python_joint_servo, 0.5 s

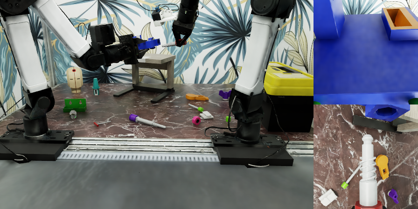R joints 41 81 89 -70 12 -39, 274 -121 274, 47 15 -87, 86 -27 42, 22. L joints -49 82 28 62 -11 -96, 294 10 259, 77 -63 12, 0 19 98, 26. Camera -658 -73 354, 95 4 -32, 4 -100 0
right.servo_j([0.707, 1.409, 1.555, -1.223, 0.216, -0.686])
right.gripper.move(0.022)
left.servo_j([-0.859, 1.428, 0.490, 1.077, -0.184, -1.682])
left.gripper.move(0.026)

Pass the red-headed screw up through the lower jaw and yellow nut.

right.servo_j([0.712, 1.415, 1.591, -1.205, 0.234, -0.688])
right.gripper.move(0.000)
left.gripper.move(0.000)
